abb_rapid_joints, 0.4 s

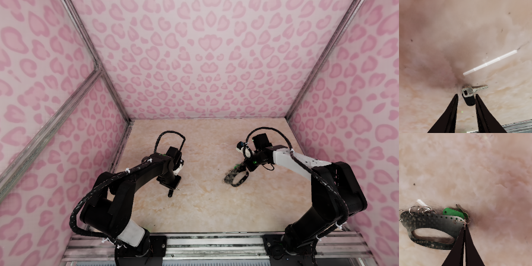R joints 13 99 59 -29 -11 -26, 359 -189 44, 29 27 -92, 66 -75 -1, 1. L joints -21 94 54 -49 1 6, 248 206 30, 0 -1 -100, -45 -89 1, 30. Camera -49 60 800, 64 0 -77, -1 -100 -1
T_ROB_R: MoveAbsJ [12.5,99.2,59.4,-29.1,-11.3,-25.9], vmax, fine, tool0;
T_ROB_R: g_MoveTo 1.5;
T_ROB_L: MoveAbsJ [-21.0,94.0,53.8,-49.5,0.8,5.9], vmax, fine, tool0;
T_ROB_L: g_MoveTo 29.9;

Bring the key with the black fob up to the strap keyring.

T_ROB_R: MoveAbsJ [9.3,99.8,57.4,-26.8,-12.8,-29.6], vmax, fine, tool0;
T_ROB_R: g_MoveTo 0.0;
T_ROB_L: g_MoveTo 29.5;
